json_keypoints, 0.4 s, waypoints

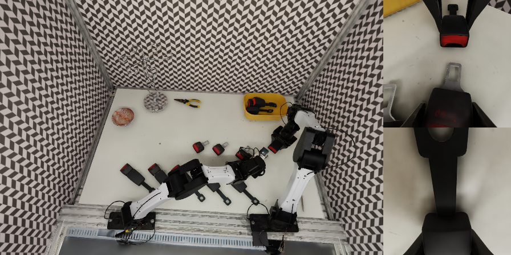R 371 -392 21, -11 13 -99, -76 -65 0, 49. L 278 -275 19, 56 -60 -57, -73 -68 -1, 52. Camera -117 49 971, 53 0 -85, 1 -100 0
{"right": {"points": [384.3, -407.3, 139.3, 397.3, -369.9, 20.8, 344.8, -414.6, 21.1]}, "left": {"points": [210.5, -202.9, 87.7, 251.9, -299.3, 19.1, 304.6, -249.9, 19.5]}}

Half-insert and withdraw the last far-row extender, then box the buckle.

{"right": {"points": [384.2, -407.3, 139.3, 391.4, -374.7, 20.9, 350.2, -409.7, 21.1]}, "left": {"points": [218.8, -225.5, 106.0, 268.9, -309.7, 31.6, 306.2, -270.7, 32.2]}}
